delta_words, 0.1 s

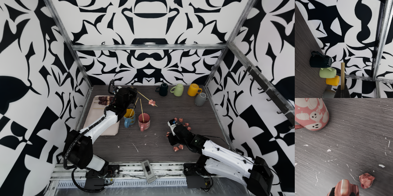R 156 813 324, -40 76 50, 88 17 45, 17. L -76 630 571, 31 26 92, 18 -96 21, 3. Camera 909, 1 78 62, 100 -1 0

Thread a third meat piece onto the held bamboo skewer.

R left 10 up 44 away 14 tipaway 4 cw 6 tipleft 13 close 3 L right 0 close 3
